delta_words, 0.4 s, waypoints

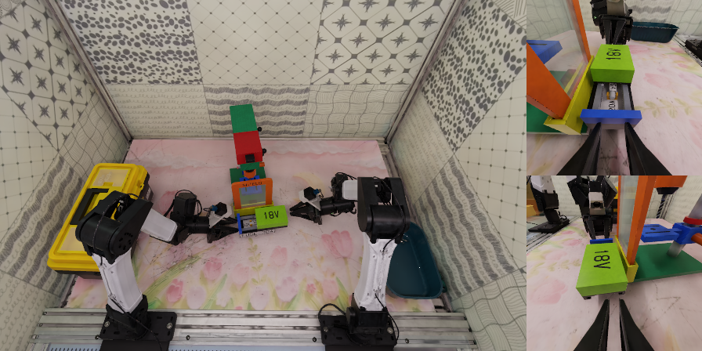R 103 828 469, -95 31 0, 0 -1 100, 14. L -104 847 423, 91 39 17, 19 -2 -98, 31. Camera 883, 0 80 60, 100 0 0

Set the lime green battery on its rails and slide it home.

R left 5 up 4 near 6 tipaway 0 open 1 L right 3 up 4 away 2 tipaway 1 cw 1 tipright 1 close 1
